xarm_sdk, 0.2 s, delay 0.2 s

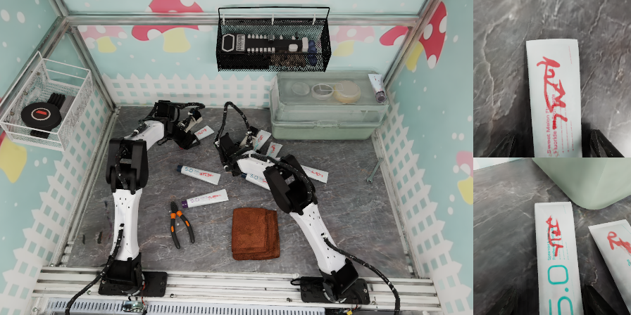R 515 -57 13, 73 -39 -56, -47 -88 0, 57. L 565 191 14, 40 -44 -81, -73 -68 1, 58. Camera -167 -17 970, 56 2 -83, 3 -100 0
right.set_servo_cartesian([515.1, -57.5, 12.8, -179.6, -55.9, -28.2])
right.set_gripper_position(521)
left.set_servo_cartesian([565.0, 191.1, 14.2, 179.4, -36.1, -46.8])
left.set_gripper_position(524)

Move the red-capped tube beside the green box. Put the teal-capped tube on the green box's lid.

right.set_servo_cartesian([513.3, -61.0, 2.2, -181.7, -54.7, -25.9])
right.set_gripper_position(511)
left.set_servo_cartesian([563.1, 192.0, 10.1, 178.9, -35.5, -46.0])
left.set_gripper_position(532)
